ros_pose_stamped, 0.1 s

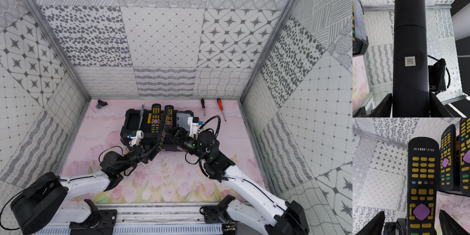R 275 -49 307, 61 79 -12, 17 -28 -95, 73. L 235 3 271, 38 -89 23, -15 19 97, 46. Camera -86 -51 896, 60 -4 -80, -3 -100 2
right_pose: {position: {x: 0.2745, y: -0.0489, z: 0.3068}, orientation: {x: -0.738, y: 0.131, z: -0.306, w: 0.587}}
right_gripper: {position: 0.0731}
left_pose: {position: {x: 0.2352, y: 0.0027, z: 0.2712}, orientation: {x: 0.610, y: 0.105, z: 0.180, w: 0.764}}
left_gripper: {position: 0.0465}

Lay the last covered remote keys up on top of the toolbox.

right_pose: {position: {x: 0.2783, y: -0.0508, z: 0.3231}, orientation: {x: -0.718, y: 0.130, z: -0.329, w: 0.599}}
right_gripper: {position: 0.0743}
left_pose: {position: {x: 0.2343, y: 0.0061, z: 0.2970}, orientation: {x: 0.574, y: 0.095, z: 0.196, w: 0.789}}
left_gripper: {position: 0.0299}
